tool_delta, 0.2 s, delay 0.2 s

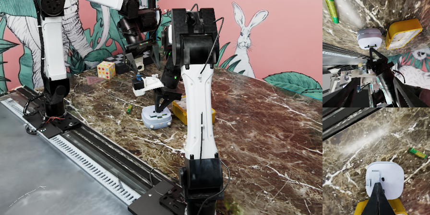R -6 519 858, -32 94 -10, -33 -1 94, 0. L -44 418 944, 40 66 -64, 90 -15 41, 71. Camera 579, 0 51 86, 100 0 0

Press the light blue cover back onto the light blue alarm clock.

R494495516505501501500 L500500500500500500501
